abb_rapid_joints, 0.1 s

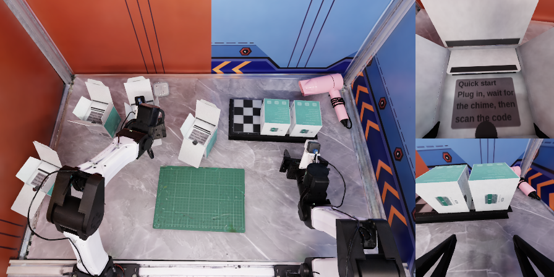R joints 1 89 20 44 5 4, 374 -316 70, 90 -8 -42, -10 -99 -3, 94. L joints -17 114 76 -16 -20 -22, 485 216 67, 63 17 -76, 21 -98 -4, 81. Camera 6 -14 950, 44 1 -90, 1 -100 -1
T_ROB_R: MoveAbsJ [0.5,88.8,19.6,44.0,5.1,4.0], vmax, fine, tool0;
T_ROB_R: g_MoveTo 93.6;
T_ROB_L: MoveAbsJ [-17.1,113.8,75.5,-15.6,-20.0,-21.7], vmax, fine, tool0;
T_ROB_L: g_MoveTo 80.8;

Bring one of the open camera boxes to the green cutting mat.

T_ROB_L: MoveAbsJ [-17.5,111.2,75.8,-15.2,-20.2,-22.1], vmax, fine, tool0;
T_ROB_L: g_MoveTo 75.3;
